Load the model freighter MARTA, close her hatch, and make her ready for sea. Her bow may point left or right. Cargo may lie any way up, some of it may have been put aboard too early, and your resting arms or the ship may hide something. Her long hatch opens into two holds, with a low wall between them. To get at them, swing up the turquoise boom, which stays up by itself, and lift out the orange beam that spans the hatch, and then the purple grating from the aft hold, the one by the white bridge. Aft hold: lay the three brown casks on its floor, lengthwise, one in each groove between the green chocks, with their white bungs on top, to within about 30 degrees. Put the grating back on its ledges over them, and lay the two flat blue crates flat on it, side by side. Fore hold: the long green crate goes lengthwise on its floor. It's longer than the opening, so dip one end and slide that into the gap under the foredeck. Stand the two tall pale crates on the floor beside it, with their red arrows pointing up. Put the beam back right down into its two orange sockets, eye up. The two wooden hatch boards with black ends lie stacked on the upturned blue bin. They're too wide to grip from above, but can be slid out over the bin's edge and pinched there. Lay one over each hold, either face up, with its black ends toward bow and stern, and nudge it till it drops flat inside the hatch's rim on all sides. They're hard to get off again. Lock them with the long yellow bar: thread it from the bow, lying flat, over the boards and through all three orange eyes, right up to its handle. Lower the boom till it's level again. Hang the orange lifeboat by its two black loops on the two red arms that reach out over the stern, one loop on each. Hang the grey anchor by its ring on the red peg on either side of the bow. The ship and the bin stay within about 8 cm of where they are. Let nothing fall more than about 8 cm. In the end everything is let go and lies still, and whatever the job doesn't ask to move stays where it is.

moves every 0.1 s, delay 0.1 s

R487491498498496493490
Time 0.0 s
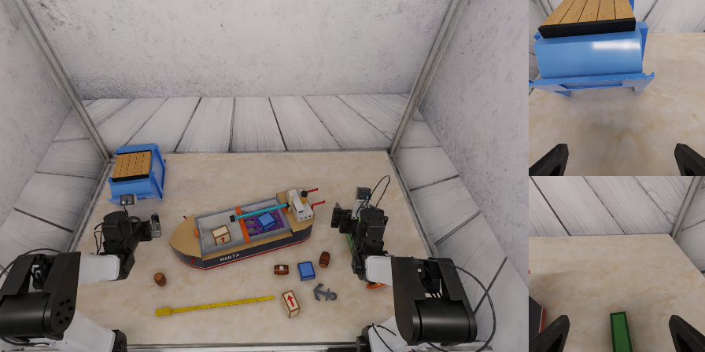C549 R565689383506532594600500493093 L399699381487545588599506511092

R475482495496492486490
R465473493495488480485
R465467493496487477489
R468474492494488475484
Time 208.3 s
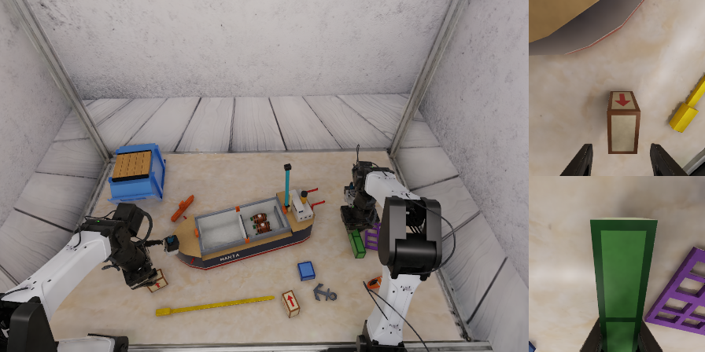C549 R567707371500600497600501507026 L418700333512599506551499414049

R500492502
R500496502
hold
R500502500
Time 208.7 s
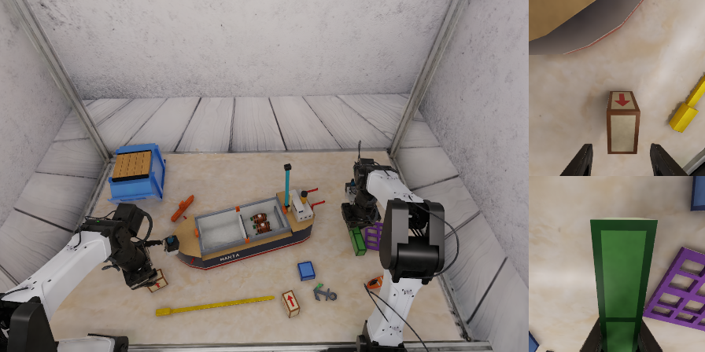C549 R567705372500600501600500507026 L418700333512599506551499414049

R500502500
R500502500
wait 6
R491494491499496500490 L497497502501498500500
R483487481499492500490 L495494503502495500500
R475479471499488500490 L493492504503493500500
R477480471498488500490 L494492504503493500500
R476480470498487500490 L493492504503493500500
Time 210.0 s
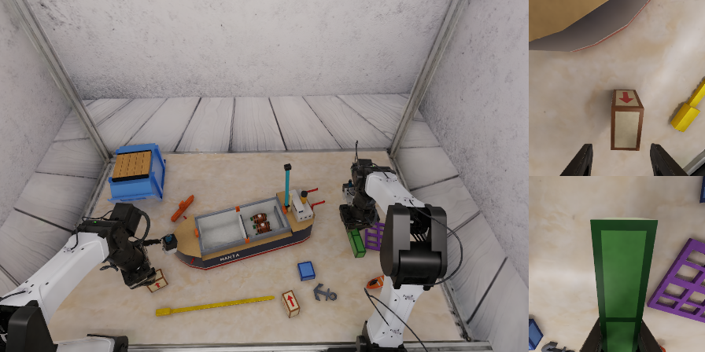C549 R562700367500600502599500513026 L417699333512599509554502416049

R476483468497486500490 L492491505503492501500
R472483461496484500490 L491490506504491501500
R477485469496487500490 L493491505503493501500
R477485469497487500490 L492490506503492501500
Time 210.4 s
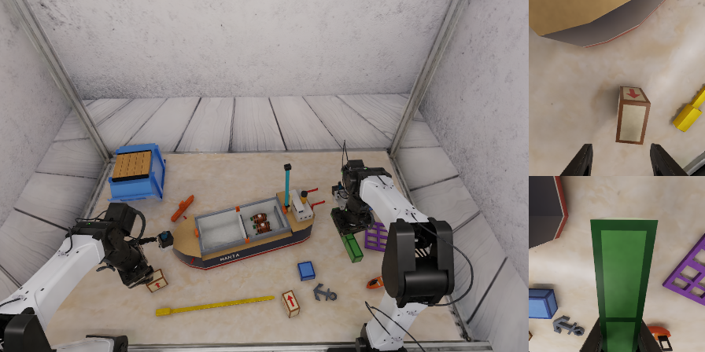C549 R555693360500600503597500526026 L416697334512598513559504419049

R476486468497486500490 L490489507503492501500
R471484463497483499490 L489487508504490501500
R478488470497486499490 L491488507504492502500
R477491472497485499490 L491487507504492502500
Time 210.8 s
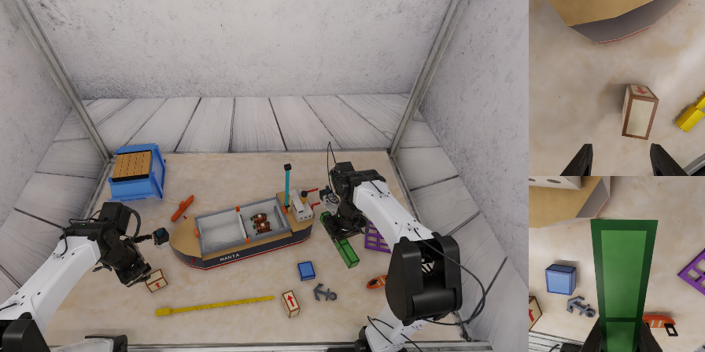C549 R547688353499600504592499539026 L414696335511598516564505424049

R474494471496484499490 L489486507505491502500
R473495470496483499490 L488485508505491502500
R468495470497480499490 L486484509505490502500
R466498472498480499490 L486483509505489502500
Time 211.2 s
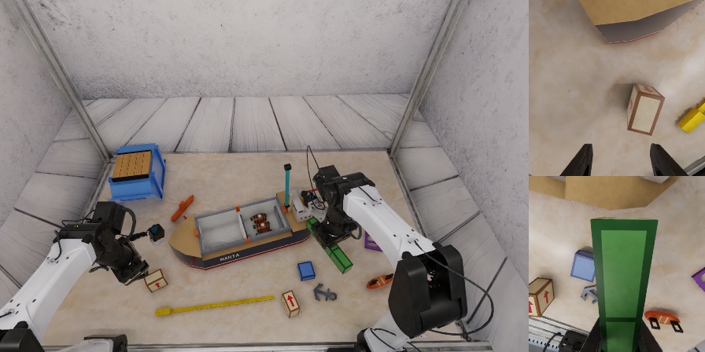C549 R538685346499600503585499553026 L412693335511597520569507428049

R471501476497482499490 L487486508504490502500
R470502476497481499490 L487485508505489502500
R468502476498480499490 L486484508506489503500
R472502479498483499490 L486485508505490503500
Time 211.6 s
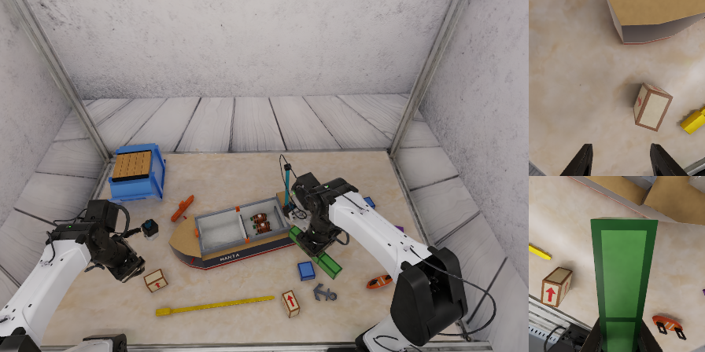C549 R527685341499600503573499569026 L409691337509596525575509435049

R469502479498481499490 L486484509506489503500
R467502481498480499490 L485484509506488502500
R471502484499482499490 L486485508505489502500
R465504485499480499490 L485483510506489502500
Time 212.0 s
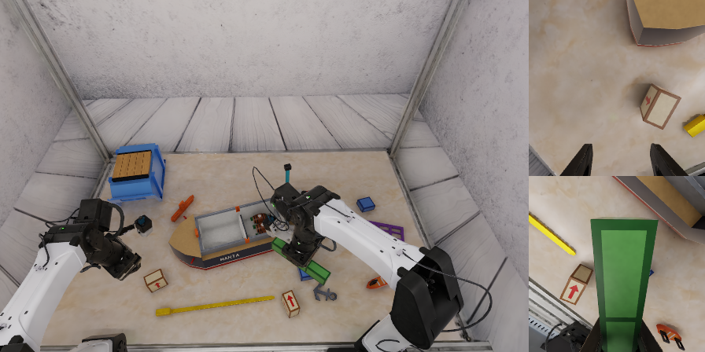C549 R517685334499600502557499582026 L407688338507595529581512442049

R463505487499479500490 L485482511506489502500
R466505491500482500490 L486484509506490502500
R464510495500481500490 L486483509506489503500
R463515499500480501490 L485483509507489503500
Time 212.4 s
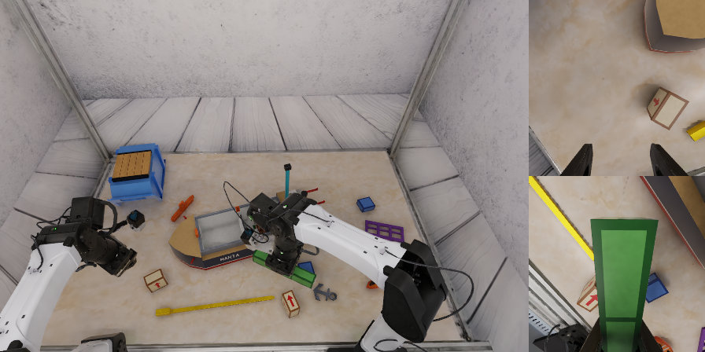C549 R507686331499600501542499591026 L405685339505594533585513449049

R464516501500481501490 L486483510506489503500
R462520503501480501490 L485483511507489502500
R461521504501479501490 L485482512507489502500
R461521505501480502490 L484482511507489502500
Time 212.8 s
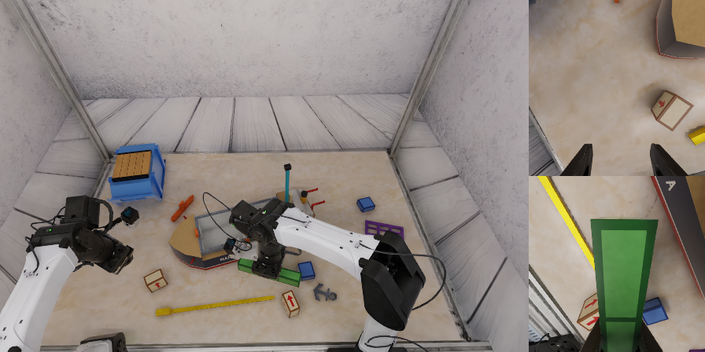C549 R497692331499600501525499597026 L402683340502593536589514457049

R461524506501480502490 L484481512508489502500
R462525507501481502490 L484480512509488503500
R465522506501483502490 L485481512508489503500
R472522504501486502490 L483479513509488503500
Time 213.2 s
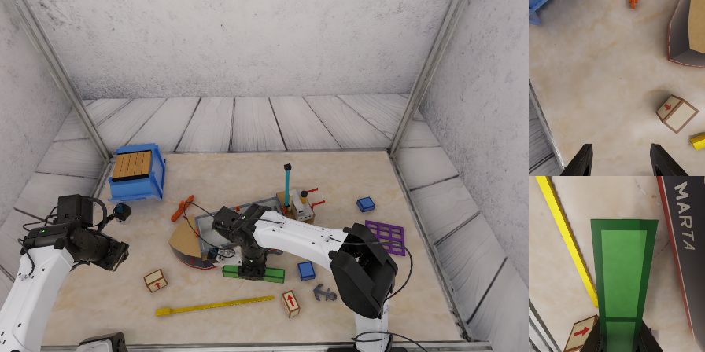C549 R487700334499600501508499600026 L400680340499592540592516465049

R480520501500489502490 L481478515510487502500
R486519500500492501490 L480476515511486502500
R490519498499495501490 L480475515511486502500
R493516496499496500490 L484478513510489503500
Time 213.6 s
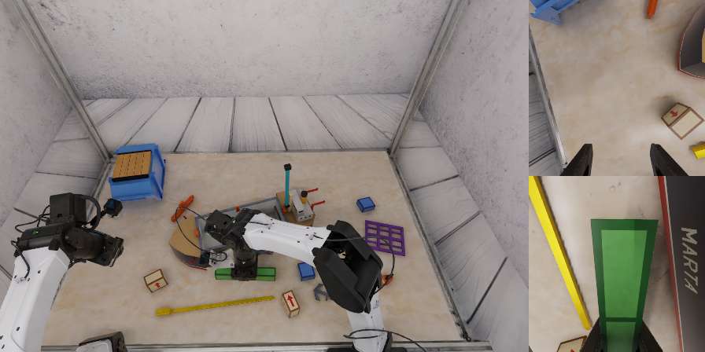C549 R483704335497600503502498600026 L396677342496589545596516476049

R497517494498497499490 L484480513509489503500
R499518492498497498490 L485481512508490503500
R501520491497497498490 L484481512508489503500
R501518491497497497490 L485481511508491503500
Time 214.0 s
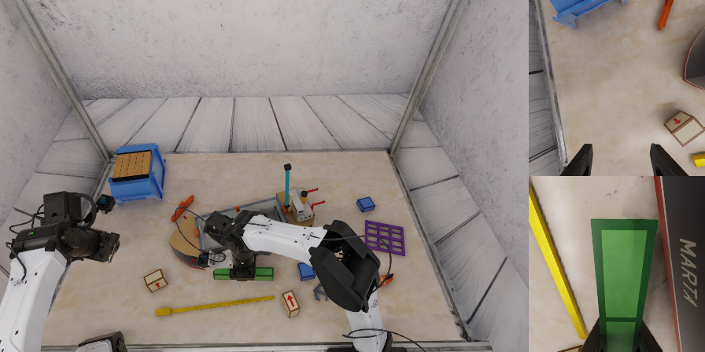C549 R482707336496600503502497600026 L395674343493587548597517484049

R501518491497497498490 L487483510507492503500
R500518492497497498490 L488484510507493503500
R500517491497497498490 L489484510507494503500
R500515492497497498490 L488484510507494504500
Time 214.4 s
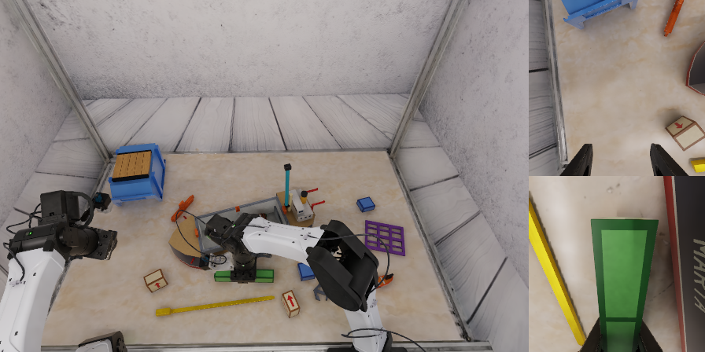C549 R482709336497600503502497600026 L394673344492587549598516488049

R500514492497497498490 L488483509507494504500
R501513491497497498490 L488484509506495504500
R501512491497497498490 L489485509506495503500
R502512491497497497490 L490485509505496503500
